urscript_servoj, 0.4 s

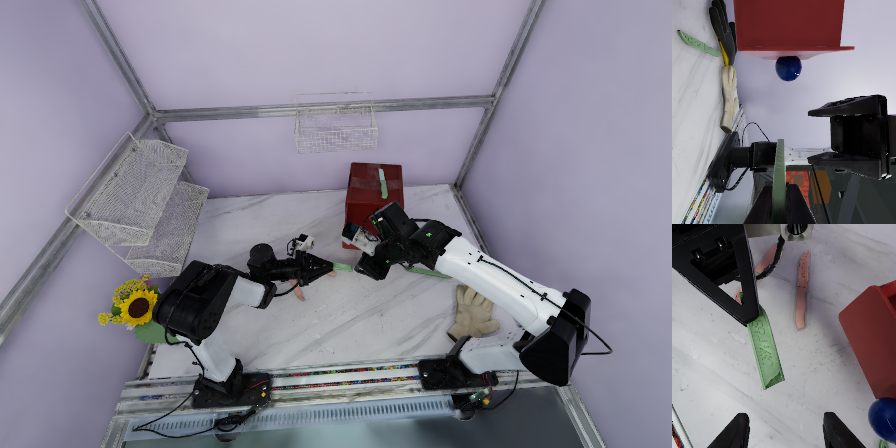R joints 39 77 72 -52 -10 -16, 245 -64 221, 31 48 -82, 85 -53 1, 44. L joints -21 102 31 70 69 -91, 262 28 178, -1 -100 1, 2 1 100, 6. Camera -126 19 847, 63 -3 -78, -7 -100 -2
servoj([0.6874, 1.3388, 1.2633, -0.9058, -0.1683, -0.2792]) # right
rq_move(132) # right
servoj([-0.3730, 1.7749, 0.5442, 1.2249, 1.1989, -1.5832]) # left
rq_move(237) # left

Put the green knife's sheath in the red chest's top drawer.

servoj([0.6598, 1.4497, 1.3856, -1.0428, -0.3013, -0.5565]) # right
rq_move(141) # right
rq_move(255) # left
